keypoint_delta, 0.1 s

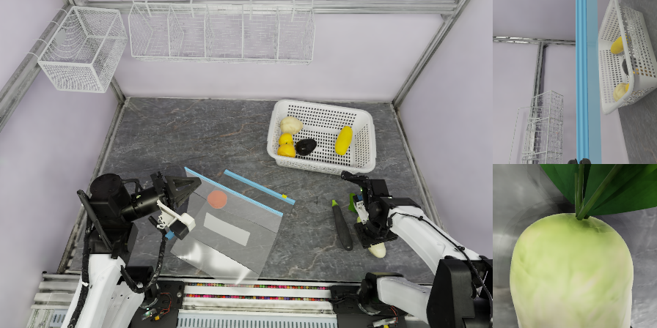R 383 823 247, 27 96 2, 94 -27 23, 49. L -124 579 308, 88 8 47, -4 99 -9, 3. Camera 845, 0 85 53, 100 0 0

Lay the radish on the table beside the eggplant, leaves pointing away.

R501496502513499513500498507 L500500500500495500500504500
